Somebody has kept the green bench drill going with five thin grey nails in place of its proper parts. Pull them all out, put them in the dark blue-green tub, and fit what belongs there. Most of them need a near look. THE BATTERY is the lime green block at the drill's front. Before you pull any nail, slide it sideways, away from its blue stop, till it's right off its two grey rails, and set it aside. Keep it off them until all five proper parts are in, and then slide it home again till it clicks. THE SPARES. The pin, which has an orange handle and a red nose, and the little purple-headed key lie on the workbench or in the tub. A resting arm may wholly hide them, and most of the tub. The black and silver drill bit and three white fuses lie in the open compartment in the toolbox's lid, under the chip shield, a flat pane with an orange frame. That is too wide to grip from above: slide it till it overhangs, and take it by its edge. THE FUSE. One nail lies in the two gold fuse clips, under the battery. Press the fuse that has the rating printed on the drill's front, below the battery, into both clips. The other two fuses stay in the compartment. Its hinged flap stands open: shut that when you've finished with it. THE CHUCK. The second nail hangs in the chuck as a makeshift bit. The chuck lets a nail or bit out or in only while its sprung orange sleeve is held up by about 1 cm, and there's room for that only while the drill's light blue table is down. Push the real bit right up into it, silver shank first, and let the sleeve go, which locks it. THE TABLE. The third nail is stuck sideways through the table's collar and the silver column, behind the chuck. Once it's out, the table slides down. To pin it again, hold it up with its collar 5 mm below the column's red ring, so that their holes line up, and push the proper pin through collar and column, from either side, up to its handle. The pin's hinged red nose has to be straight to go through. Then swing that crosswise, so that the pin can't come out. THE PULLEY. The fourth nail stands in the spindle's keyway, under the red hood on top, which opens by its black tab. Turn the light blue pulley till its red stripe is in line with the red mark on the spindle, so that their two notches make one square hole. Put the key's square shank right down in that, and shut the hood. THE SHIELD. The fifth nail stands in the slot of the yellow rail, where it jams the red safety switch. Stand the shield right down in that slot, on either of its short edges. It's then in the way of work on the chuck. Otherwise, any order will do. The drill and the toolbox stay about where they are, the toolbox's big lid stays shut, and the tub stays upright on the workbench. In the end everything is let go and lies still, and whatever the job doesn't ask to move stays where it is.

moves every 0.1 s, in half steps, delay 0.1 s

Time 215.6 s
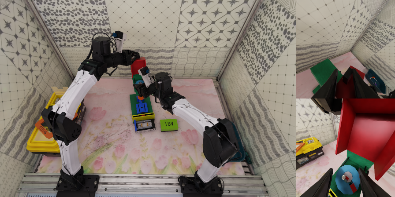C553 R490648390433527569572500570057 L489618410572526564568461438035

R510516503496506496488
R510516503496506496488 L502502496
R510516501496504496488 L502502498
R508516499494502496488 L502502498
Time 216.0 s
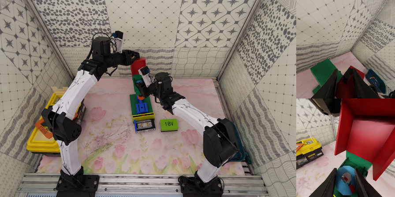C553 R490648390434526570573499568038 L489618410572526564568461438035

R506516498494502496488 L502502496
R506516498494502496488 L502502496
R504518498494500496488 L502502498
R506516498494500496488 L502502498
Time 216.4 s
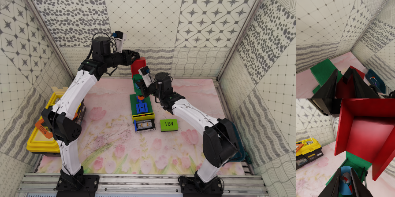C553 R490648390434526570573499569020 L489618410572526564568461438035

R504516496494500496489 L502502496
R502516496494500496491 L502502496
R500516498496500496494 L502502498
R502516500496500496495
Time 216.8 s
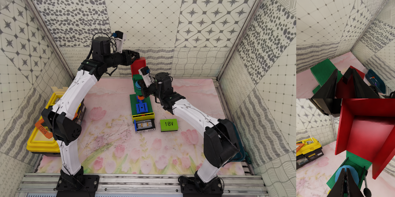C553 R490648390434527570573500569005 L489618410572526564568461438035

R502514500496500496495 L502502496
R500514500
R500514498 L502502496
R500514500496500498504 L502502498
R500512500 L502502496
R500510500 L502502498
R500510500 L502502498
R500510500 L502502498
R500510500 L502502498
R500510500 L502502496
R500510500 L502502496
R500510500 L502502498
R500510500 L502502498
R500510500 L502502498
R500508500 L502502496
R500508500 L502502498
R500508500498500498540 L502502498
R500508500498500498540 L502502496
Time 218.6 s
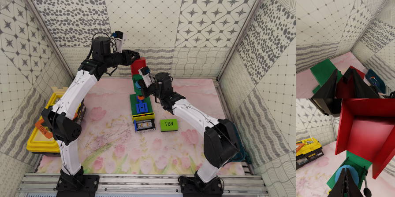C553 R491648390434527570573499568021 L489618410572526564568461438035

R500508500498500498540 L502502498
R500506502498500500523 L502502498
R500508502498500500514 L502502498
R498500504 L502502498
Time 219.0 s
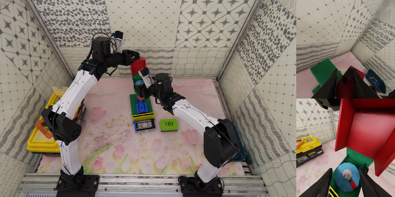C553 R491650389434530569572499569066 L489618410572526564568461438035

R498500504 L502502496
R500500504 L502502496
R500500504 L502502498
R500500504
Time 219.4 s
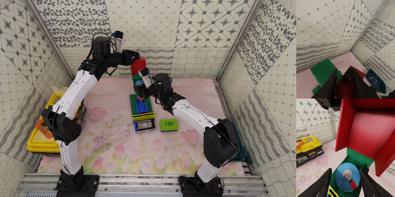C553 R491650389434529569572499569066 L489618410572526564568461438035

R500498504
R498500504
L502502496
L502502498
L502502498
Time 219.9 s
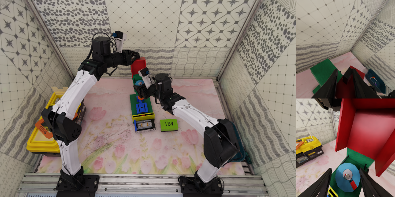C553 R491650389434529569572499569066 L489618410572526564568461438035

L502502498
L502502496
L502502498
hold
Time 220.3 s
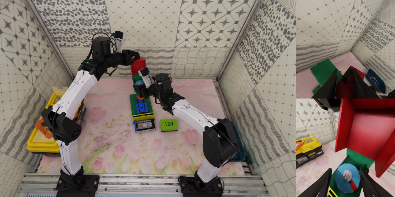C553 R490650389434528569572500569066 L489618410572526564568461438035

L502502496
L502502498
L502502496
L502502496
R500498500500500500494
R500498500500500500494 L502502498
R500498500500500500488 L502502498
R500498498500500500488 L502502496
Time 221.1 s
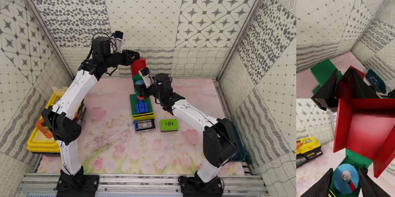C553 R491650390435528571574499568056 L489618410572526564568461438035

R498498496500498500488 L502502498
R498498496500498500488 L502502498
R498498496500498500494 L502502496
R498498496500498500494 L502502496
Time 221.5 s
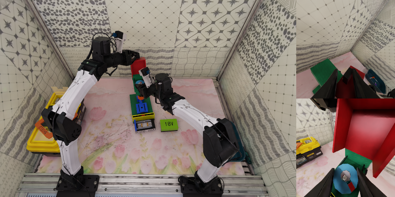C553 R491650390435528571573499568052 L489618410572526564568461438035

R498498498500498500494 L502502498
R500498498500500500504 L502502498
L502502496
L502502496
hold
L502502498
L502502498
R498498498500514500500 L502502496
R498500496500528500500 L502502498
R500498498500542500500 L502502496
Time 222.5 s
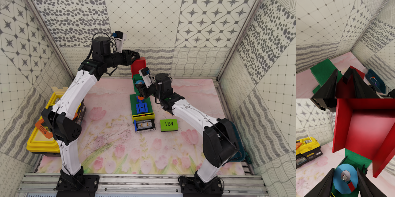C553 R491650390438528573576500565052 L489618410572526564568461438035

R502498500500548502500 L502502498
R502500500500550502500 L502502498
R502498500502552502500 L502502498
R502498500502552502500
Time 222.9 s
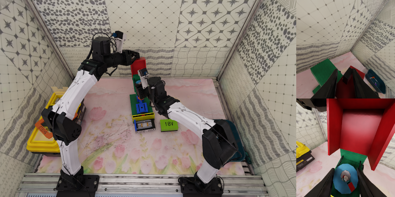C553 R491650391458528586590500544052 L489618410572526564568461438035

R502498498500552502500 L502502496
R502500498500550502500 L502502496
R502500498500550502500 L502502496
R502500496500550502500 L502502498
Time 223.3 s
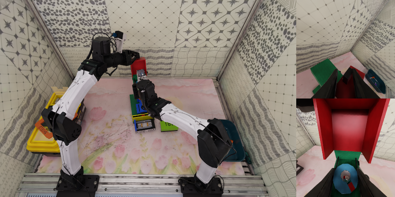C553 R491650391483528594598500518052 L489618410572526564568461438035

R502500496500550502500 L502502498
R502500496500548502500 L502502498
R502500496500548502500 L502502498
R502500494502548502500 L502502496
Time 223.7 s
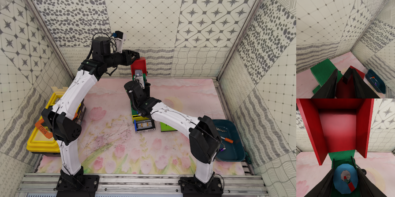C553 R492650391508529595600500492052 L489618410572526564568461438035

R500502494502548502500 L502502496
R500502494502546502500 L502502498
R499504492500546500500 L502502498
R499504492500530500500 L502502498
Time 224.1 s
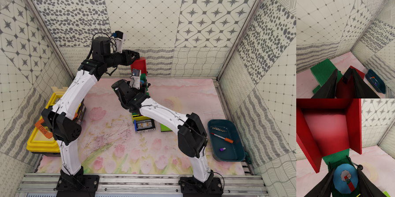C553 R492650391533529590594499466052 L489618410572526564568461438035

R497504492500516500500 L502502496
R496504494
R492504495 L502502498
R492504495 L502502498
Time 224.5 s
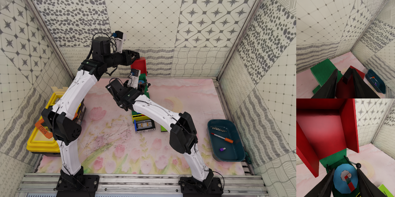C553 R492649391539528588591500459052 L489618410572526564568461438035

R492504497 L502502496
R492504497 L502502496
R492504497 L502502498
R492504497 L502502496
R492504495 L502502498
R492504495 L502502498
R492504497 L502502498
R492504497 L502502496
R498504500500500500515 L502502498
R506502504498502498515 L502502498
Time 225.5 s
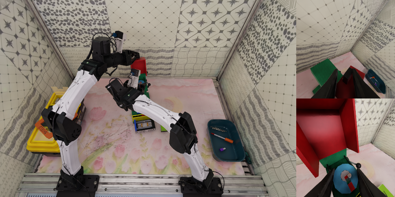C553 R493650391540528587591500458056 L489618410572526564568461438035

R504502504498500498510 L502502496
R494502506 L502502496
R482488495498494502500 L502502496
R475472486498494502500 L502502498
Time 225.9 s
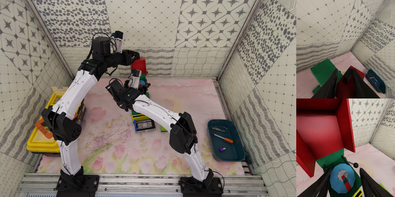C553 R494649390542528587590499457066 L489618410572526564568461438035

R479470485498492502500 L502502496
R483470487500490504500 L502502496
R485470491504488506500 L502502496
R485466493505486508500 L502502498
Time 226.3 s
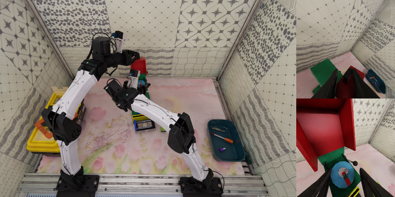C553 R493649389542529586591495458066 L489618410572526564568461438035

R485464493503484508500 L502502498
R485462493503484508500 L502502496
R490462497503484508495 L502502496
R494462500503484508495 L502502498
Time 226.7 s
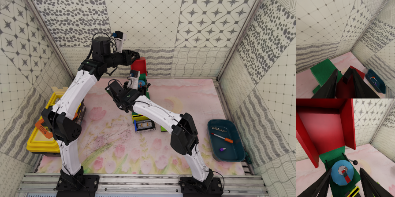C553 R493649388538530588592495462065 L489618410572526564568461438035

R496460500503482508500 L502502498
R498452502507484510500 L502502496
R498436502511482515500 L504502496
R498438504513482515500 L502502498
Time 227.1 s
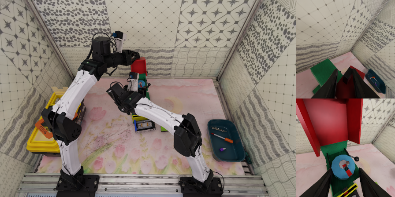C553 R492652386532534588595489470062 L489618410572526564569461438035

R498438504513478517494 L502502498
R498438506513476517494 L502502496
R500436506511472517492 L502500496
R502434506511468515495 L502502498
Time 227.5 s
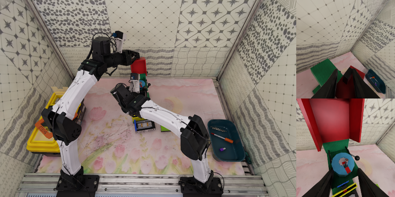C553 R492653384522536591598491480054 L489618410572526564569461438035

R502434506511462513491 L502502496
R504432504511458513493 L502502496
R506430502511454513490 L502502498
R506428502513452513494 L502502498
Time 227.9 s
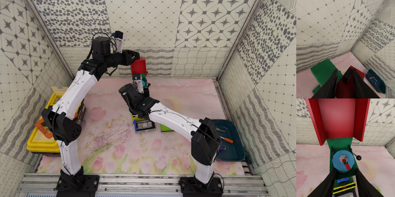C553 R494653383503541591600493500043 L489618410572526564569461438035

R502426502513448515491 L502502498
R498426500515448515494 L502502496
R494424498515446515490 L502502498
R487424493517444515493 L502502498
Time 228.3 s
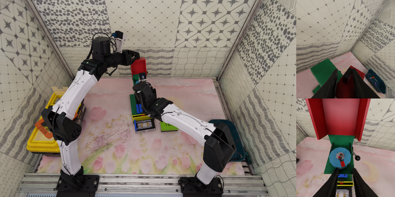C553 R497653382483546587598495522032 L489618410572526564569461438035

R482422495519456515500 L502502496
R482420499523470516500 L502502496
R480418503523482516500 L502502498
R482418505525488516500 L502502498
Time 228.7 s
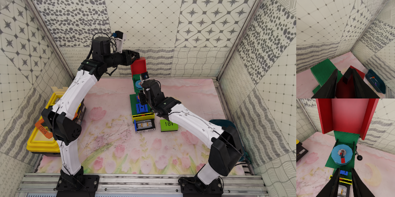C553 R497654380471549582593496535028 L489618410572526564569461438035

R484418505525490518500 L502502498
R486418507525492518500 L502502496
R489418509525496518500 L502502496
R493420513525500518500 L502502498
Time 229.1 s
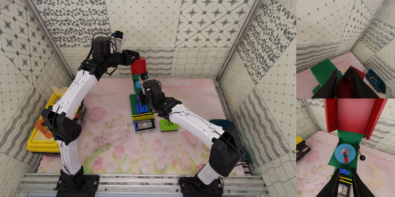C553 R496653379466549580591497540028 L489618410572526564569461438035

R495422514525502516500 L502502498
R497432514521502515500 L502502496
R497450514517504513500 L502502496
R497466512511504509500 L502502496
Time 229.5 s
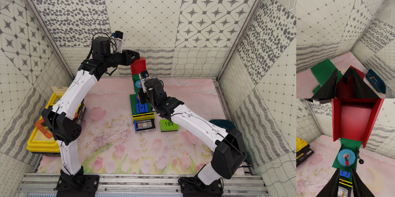C553 R496647380463542583591498541028 L489618410572526564569461438035

R497476510508504505500 L502502496
R501484508504502504500 L502502498
R500490506 L502502496
R500494504 L502502496
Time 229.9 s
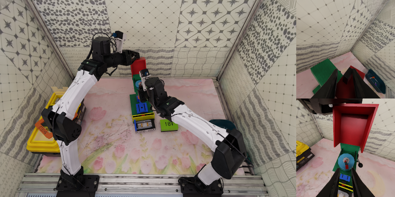C553 R495644381463538585592499540028 L489618410572526564569461438035

L502500496
L502502498
R500506500 L502502496
R500508500 L502500496
